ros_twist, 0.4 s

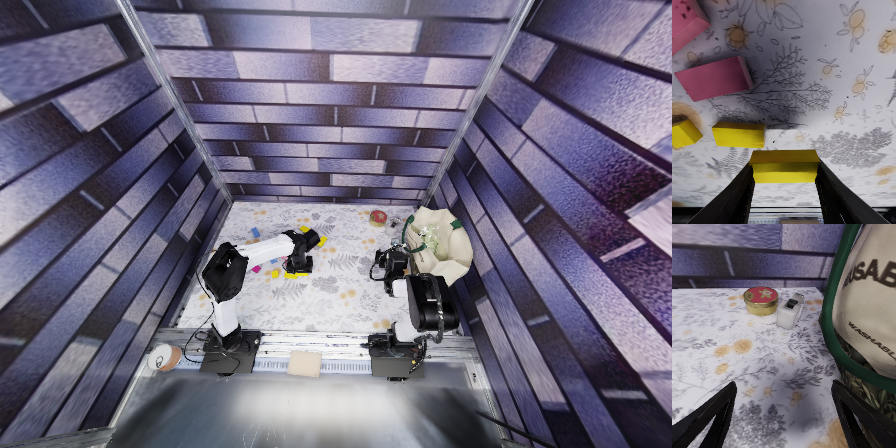R 369 -328 79, 89 -17 -43, -16 -98 7, 94. L 269 78 55, -1 0 -100, 3 -100 0, 58. Camera -126 -69 894, 63 0 -78, 2 -100 2

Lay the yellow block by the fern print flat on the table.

right_twist: {linear: {x: 0.000, y: 0.000, z: 0.000}, angular: {x: 0.00, y: 0.00, z: 0.00}}
right_gripper: {position: 0.094}
left_twist: {linear: {x: 0.073, y: -0.071, z: -0.006}, angular: {x: 0.00, y: 0.01, z: -0.72}}
left_gripper: {position: 0.017}
